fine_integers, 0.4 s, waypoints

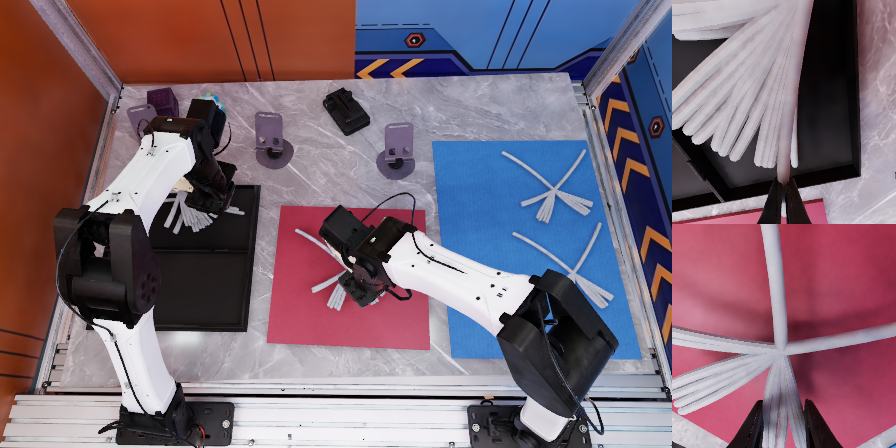R 243 -31 49, 6 6 -100, 67 -75 0, 29. L 406 257 61, 0 -1 -100, 96 -27 1, 4. Camera 18 4 863, 40 3 -92, 1 -100 -2
24295,-3135,4893,-29011,-11052,-1243,2891,40614,25718,6107,25007,18879,-18,389

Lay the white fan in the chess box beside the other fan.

24295,-3135,4894,-29011,-11052,-1243,0,40228,26169,6598,24975,18997,-91,0
